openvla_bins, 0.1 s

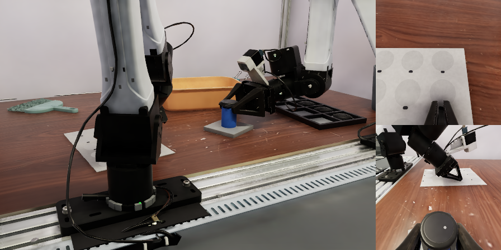R 98 -43 792, -86 31 -41, -50 -26 83, 39. L -130 11 761, -41 44 80, 83 -17 52, 7. Camera 266, 0 -95 -32

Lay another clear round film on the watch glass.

128 128 128 128 128 128 93 128 128 128 128 128 128 0
